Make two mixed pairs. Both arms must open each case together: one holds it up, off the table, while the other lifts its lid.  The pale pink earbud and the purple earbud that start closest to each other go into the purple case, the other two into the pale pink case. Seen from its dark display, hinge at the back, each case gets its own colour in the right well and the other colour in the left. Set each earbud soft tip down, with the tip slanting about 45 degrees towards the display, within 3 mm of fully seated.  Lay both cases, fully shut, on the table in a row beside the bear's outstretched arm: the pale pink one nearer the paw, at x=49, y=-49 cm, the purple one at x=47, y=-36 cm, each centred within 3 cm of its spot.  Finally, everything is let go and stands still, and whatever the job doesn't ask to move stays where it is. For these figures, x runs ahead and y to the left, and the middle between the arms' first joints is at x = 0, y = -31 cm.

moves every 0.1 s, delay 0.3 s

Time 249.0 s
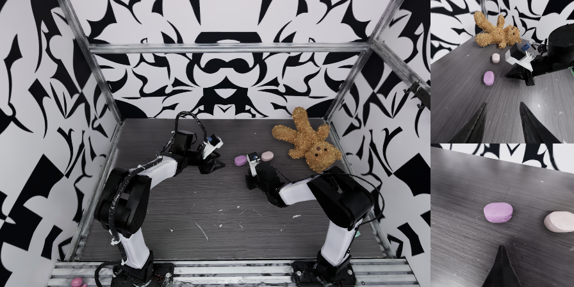C552 R535714380473559576593496536000 L504686376584547525535488407054

R495485504505501504500
R498493503503501502500
R498495502
R499495502
R499496502
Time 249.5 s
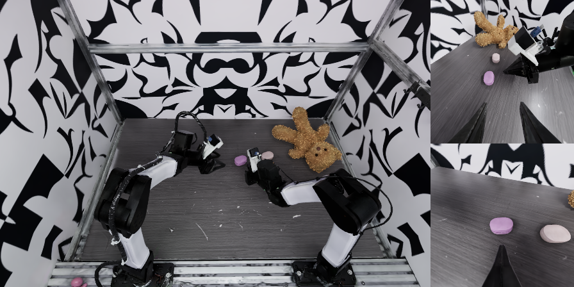C552 R533705382469551581593498537000 L504686376584547525535488407054

R499496501
R499496501
R499497501501501501540
R499497501501501501540
R499497501501501501540
R499497501501501501540
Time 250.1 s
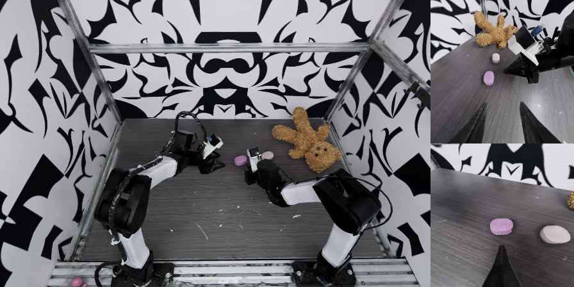C552 R533705382469550581593498537000 L504686376584547525535488407054

R499497501501501501534
R499497501501500501515
R500497502
R500497502
R500497501
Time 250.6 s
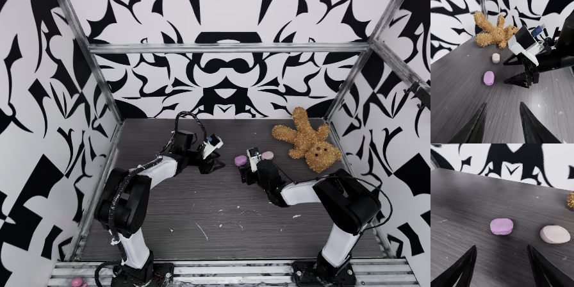C552 R532705382469550581593498536079 L504686376584547525535488407054

R500498501
R500498501
R500497501
R500498501
R500498501
R500498501
R500498501
R498506507
R496514514
R493522519500499501500
R491530522
R494521517
R495516518
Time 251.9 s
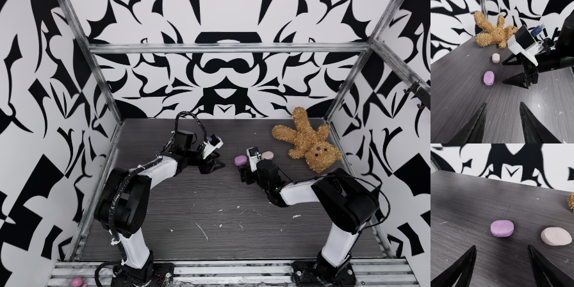C552 R532704383469548582593499536080 L504686376584547525535488407054

R495512518502498501500
R494515519501497501500
R497515513
R497514511
R497511511
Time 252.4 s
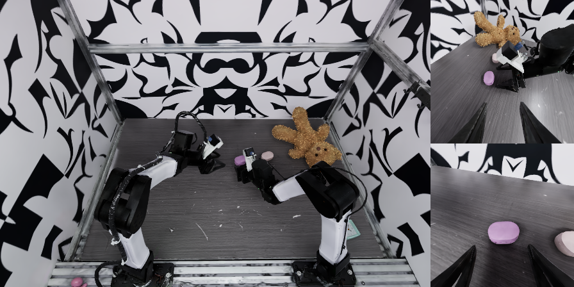C552 R529713389468549581593499537080 L504686376584547525535488407054

R496511513
R497512511
R498513511
R498513511
R499513511
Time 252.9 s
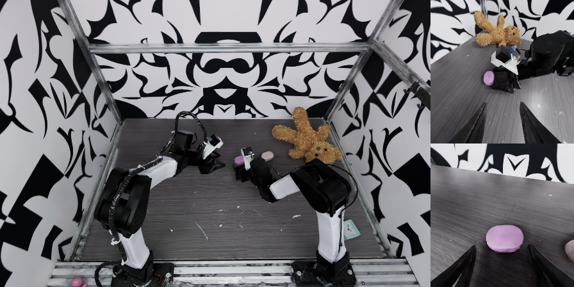C552 R527716392467548581593500538080 L504686376584547525535488407054

R500511509
R501510507
R501509505
R501509505
R501509505
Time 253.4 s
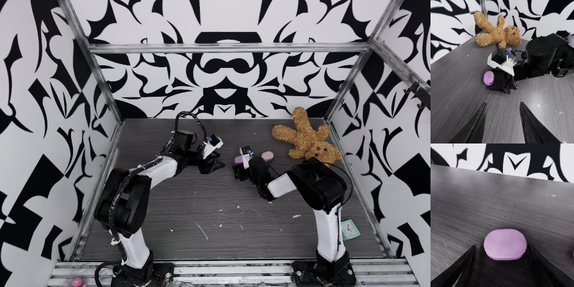C552 R527717394467548581593500538080 L504686376584547525535488407054

R501510505
R501509505
R501510505
R501509505
R501509505
R501509505
R501509505
R501509505
R501508504
R500506501
R499502500
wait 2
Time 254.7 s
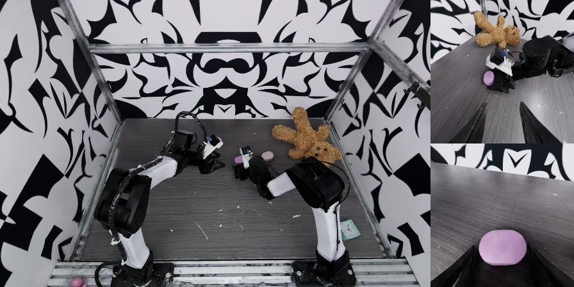C552 R527719395467549581592500538080 L504686376584547525535488407054

R499501500500500500494
R499501500500500500494
R499501500500500500488
R499501500500500500488
R499501500500500500488
R500501500500500500488
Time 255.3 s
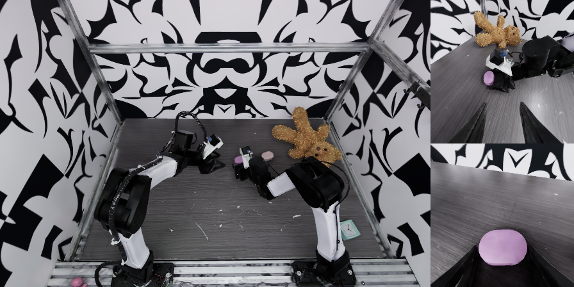C552 R527719395467549580592500539073 L504686376584547525535488407054

R500501500500500500488
R500501500500500500488
R500501500500500500494
R500501499500500500494
R500501499500500500494
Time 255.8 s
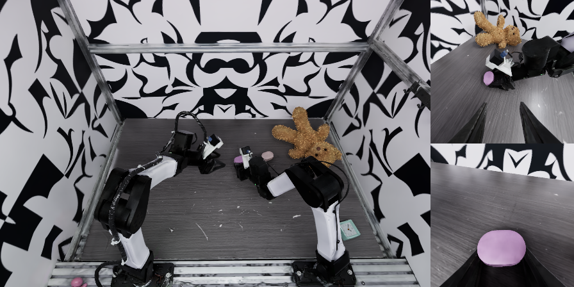C552 R527719395466549581592500539059 L504686376584547525535488407054

R500501499500500500504
L498499497493497500500
L497497494486494500500
L496495492479491501500
L495491491477489501500
L494488491476487501500
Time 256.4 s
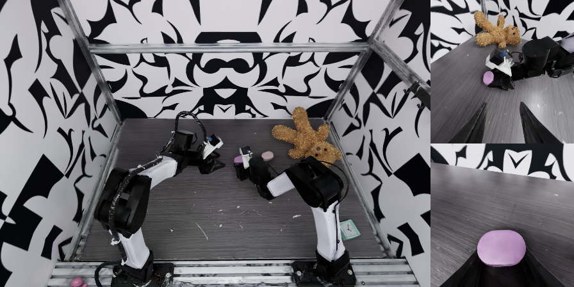C552 R527719395466548581592500539059 L504686376584548525535486408054

L492488490475486502500
L492488489475486502505
L493488489475485502505
L493489487475485503500
L493489487475485503500
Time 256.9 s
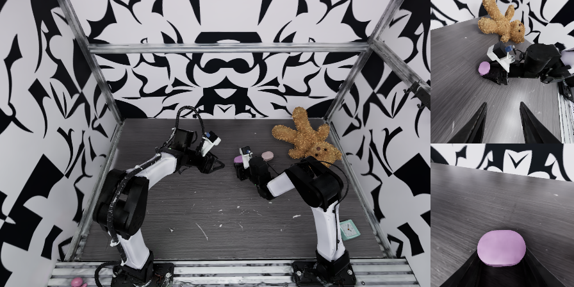C552 R527719395466548581592500539059 L503686373581555521547462420055

L494488487476485503500
L493488486476484503500
L493488485476484504500
L493488485476484504500
L493488486477483505505
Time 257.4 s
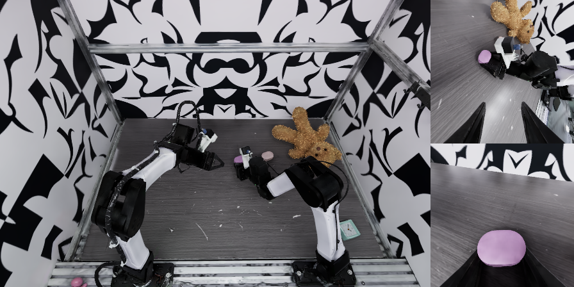C552 R527719395466548581592500539059 L501684370576562517559442444059

L492489485477483505505
L492489484477482505500
L492489484477482505500
L492489484477482506500
L492489484477482506500
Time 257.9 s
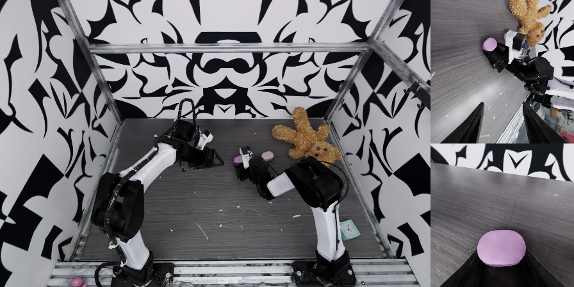C552 R527719395466548581592500539059 L499681367571569512570433474063

L492490484477481506500
L491493483477481507500
L491494482477481507506
L491494482477480508506
R500485500 L491495483478481508500
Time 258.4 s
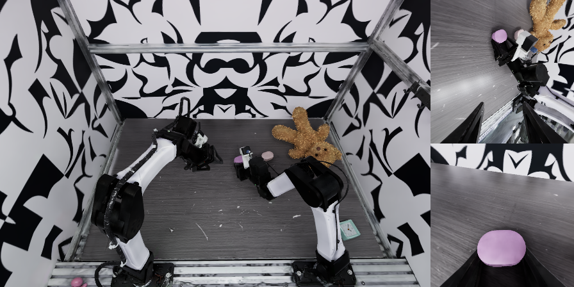C552 R527719395466548581592500539059 L498678364566575509574433506063

R499470501 L491496484480483508500
R498459501500499500500 L491498485482485507500
R491452491499493499500 L491500484481484508500
R484449482498486499500 L491500483479482508500
R484461483498487499500 L493501486483486507500
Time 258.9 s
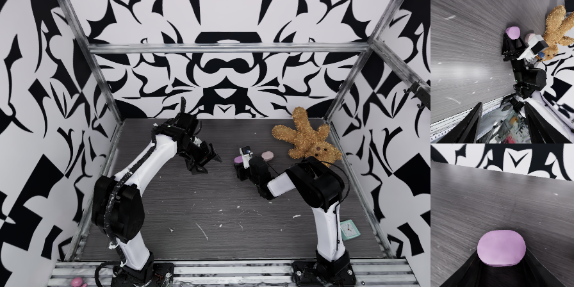C552 R527719395467549580592500539059 L496675361561579505574441533069

R480471475496483498500 L492502486482485508500
R477479467495479497500 L491503485480483509500
R474478460496475498500 L491502484478481510505
R472472458498473500500 L491502483477480511505
R471469458500472502500 L490502482477479512500
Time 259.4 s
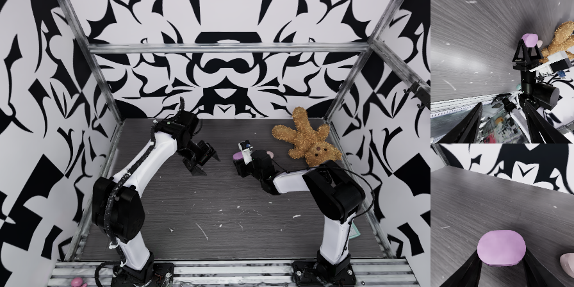C552 R524706391460551576588499547059 L495673359557582502568451554069

R470469457500472503500 L490503481477478512500
R471470456501471504500 L490503481477477513500
R471470455502471504500 L490503482477477513500
R479475466502479504500 L491504485481483511500
R481476468503480505500 L491506487482484511500
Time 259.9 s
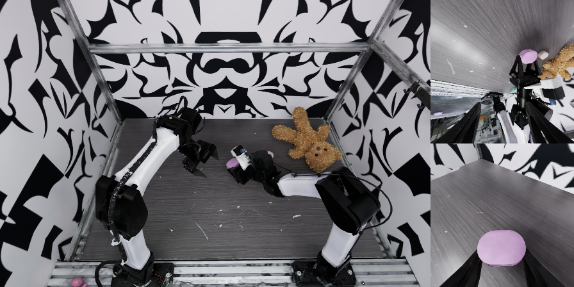C552 R515701377439555557569501572059 L494670356550586498554470578074

R483477470503482505500 L492506487483485511500
R483476470504482506500 L493505488484485511500
R486475477504486505500 L494505487486489509500
R487475479504488506500 L496507491488492508500
R488475482505489506500 L498509496490495507500
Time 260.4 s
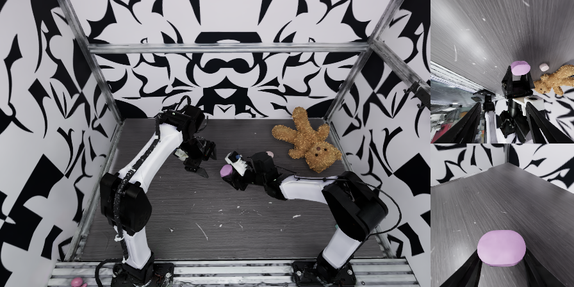C552 R509697366426553542551503586059 L494669355545589494539486591074

R489476482505489506500 L500510498491496506500
R489475484505490506500 L500510497492497506500
R489473486506491507500 L500509496492497506500
R490473487506492507500 L500507496493498506500
R490473487506492507500 L499507496493498506500
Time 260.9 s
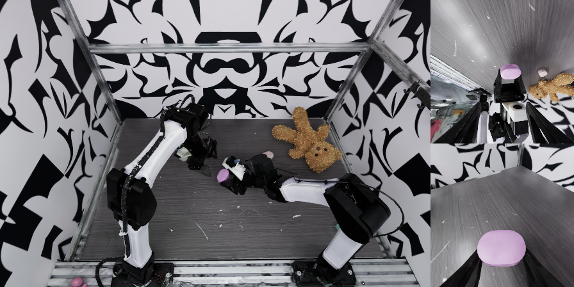C552 R506696360420550533541504591059 L495670357543590492532493594074

R490473488506492507500 L498508495492498506500
R492474490505493506500 L496508493493498506500
R493476492505494505500 L495507491493498505500
R495477494504495505500 L494507489493499505500
R495478494504496504500 L494506489493499505500
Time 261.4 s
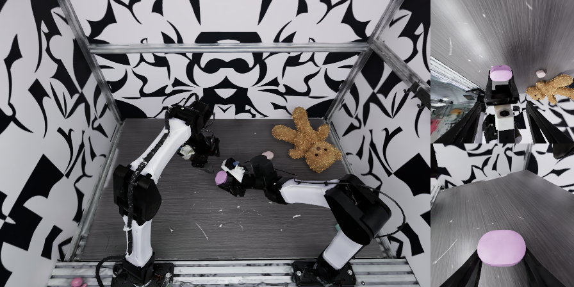C552 R503694357417547529535503594059 L497671360543590492531494595074

R495478495504496504500 L494506489493499505500
R496478495504497504500 L494506489493499505500
R496478495504497504500 L494506489493499505500
R496478495504497504500 L494506489493499505500
R496479495504497504500 L495506490494499505500
R496479495504497504500 L496504492496500503500
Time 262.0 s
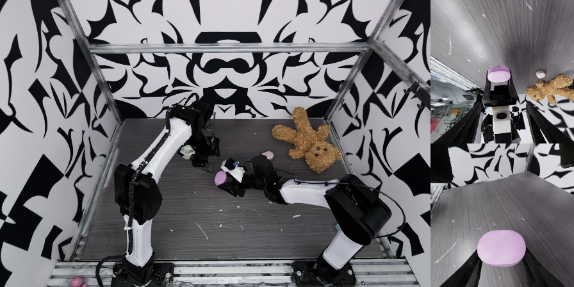C552 R503694357416547528533503594059 L497671360542590492530495595074

R496482496503497504500 L498501495
R497487496502497503500 L498501497
R497488497502497502500 L498500497
R497489497502498502500 L498501498
R498489497502498502500 L498501498
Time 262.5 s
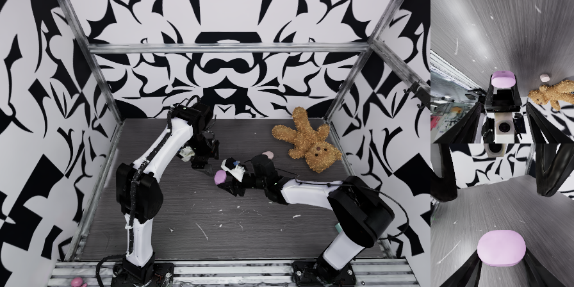C552 R503691356415545528533502594059 L497672358539591488530500596074

R498489497502498502500 L498500498
R498489497502498502500 L498501498
R498489497502498502500 L498501498
R498489497502498502500 L498500498
R498489497502498502500 L499500498
R498490498502498502500 L499501498
R498492498 L499500498
R498496499 L499500498
R499498499 L499500498
L498500498
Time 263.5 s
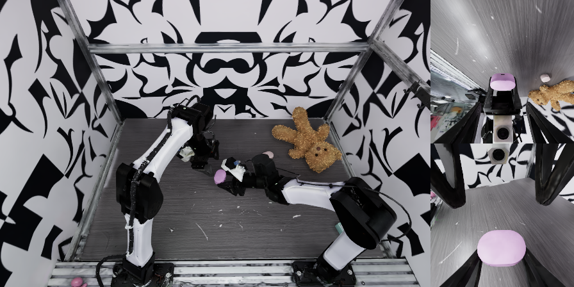C552 R502689356414543528531501595059 L497672358539591488530500596074

L499500498
L503508497
L507515496
L507516496
L508515497
L507511501
L507511500503499499500
L505506501503499499500
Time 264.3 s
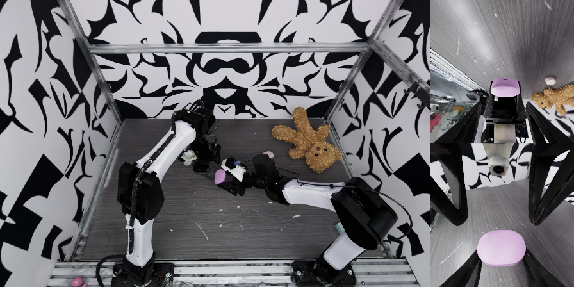C552 R502689355414543528531501595059 L498677356538591485530503595074

L505504501503499498500
L504502501503499498500
L503503500503499498500
L504502499503500499500
L504502499503500498500
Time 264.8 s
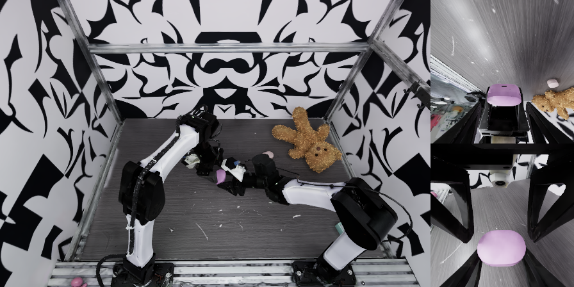C552 R502688355414543527531501595059 L500682356538591485530504595074

L503500500503500498500
hold
L500495500503499498500
L500495499
L500495499
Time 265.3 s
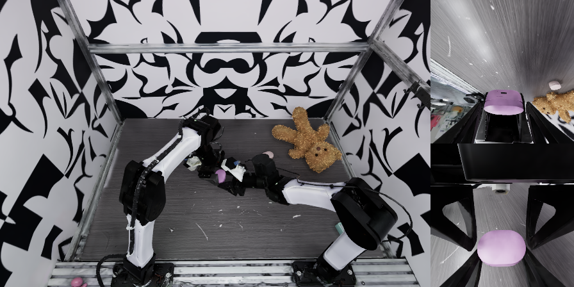C552 R502688355414543527531501595059 L502685356538591485530504595074

L500493499
L500493499
L500493499
L500493499
L500493498
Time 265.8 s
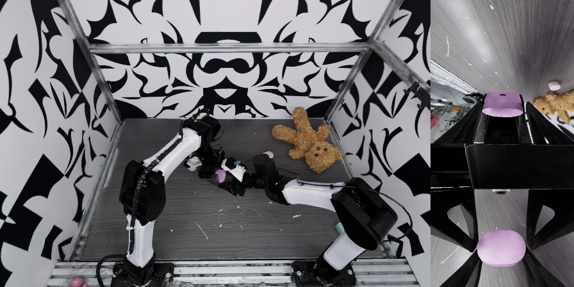C552 R502689355414543527531501595059 L502685356538591485529503596074

L500493498
L499493498
L499493498
L499493498
L499492499
L499492499
L500492499
L500494499
L500494499
L500494499
L500494499
L500494499
L500494499
L500495499
L500497499
